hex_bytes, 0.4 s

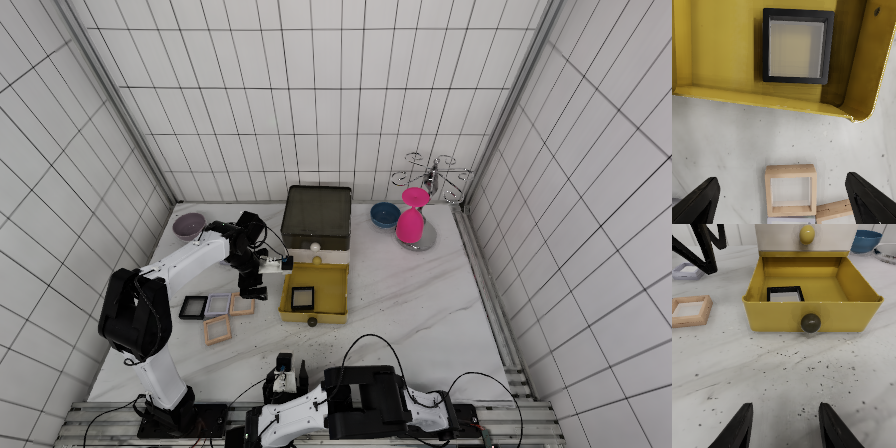R -111 832 239, 4 41 91, 100 0 -5, 50. L -208 796 455, 23 97 4, 9 2 -100, 91. Camera 902, 0 76 65, 100 0 0

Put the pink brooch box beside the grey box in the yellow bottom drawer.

80080080080080080074E6318138998097207D0010
